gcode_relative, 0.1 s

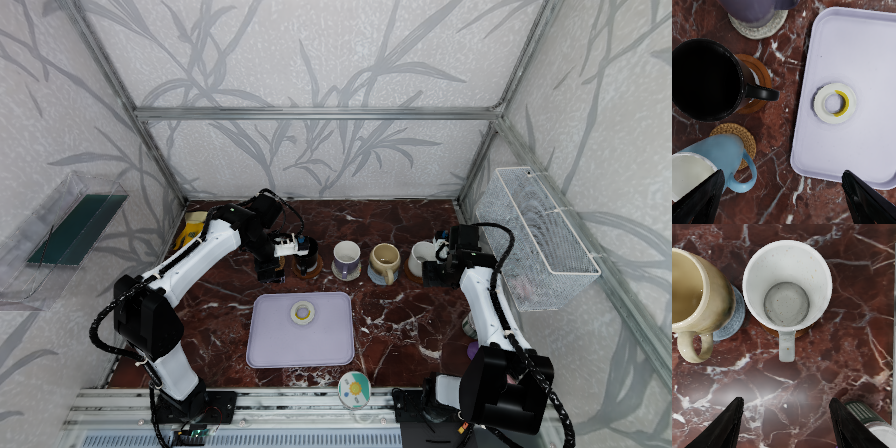R 300 -346 143, 41 0 -91, 0 -100 0, 70. L 323 105 169, 11 -24 -96, -98 -18 -7, 93. Camera -117 -56 883, 64 0 -77, 0 -100 0

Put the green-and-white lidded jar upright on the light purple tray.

T1 G91 G1 X0.0 Y0.0 Z0.0 A0.0 B0.0 C0.0 S69.8
T2 G91 G1 X-6.8 Y-4.8 Z-0.4 A0.1 B0.1 C-0.1 S93.2
